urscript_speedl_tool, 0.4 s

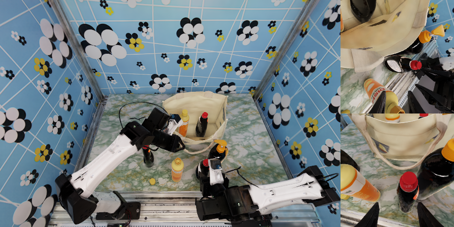R 154 701 227, -20 54 82, 98 9 18, 53. L 41 631 318, 69 72 9, 65 -56 -51, 31. Camera 898, 0 79 62, 100 0 0

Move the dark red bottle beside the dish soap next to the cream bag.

speedl(in_tool([0.000, 0.001, 0.001, -0.01, 0.00, 0.01]), a=5) # right
rq_move(108) # right
speedl(in_tool([0.000, 0.000, 0.000, 0.00, 0.00, 0.00]), a=5) # left
rq_move(173) # left
